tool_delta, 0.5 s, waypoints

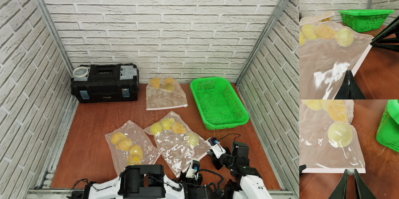R 315 846 337, -33 70 64, 82 -12 56, 16. L 211 873 280, 24 33 91, 96 3 -27, 0. Camera 887, 0 77 63, 100 0 0

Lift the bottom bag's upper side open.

R503499500501500499484 L524489495498499501500
